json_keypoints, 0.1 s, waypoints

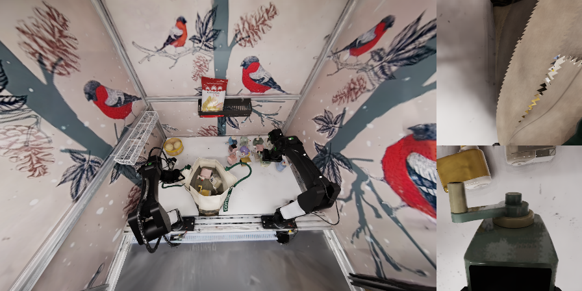R 311 -260 228, 25 3 -97, -10 -99 -5, 54. L 222 281 174, 25 -53 -81, -5 -84 54, 10. Camera -120 59 884, 65 -1 -76, -2 -100 0
{"right": {"points": [281.5, -262.9, 344.0, 314.8, -223.1, 229.7, 307.6, -296.6, 225.9]}, "left": {"points": [191.2, 344.6, 271.1, 220.9, 268.1, 182.2, 222.4, 293.7, 165.9]}}

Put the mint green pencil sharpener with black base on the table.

{"right": {"points": [307.9, -285.9, 306.1, 334.6, -268.1, 189.3, 333.2, -301.6, 188.7]}, "left": {"points": [191.1, 345.6, 270.2, 221.0, 271.0, 180.2, 222.4, 291.9, 166.7]}}
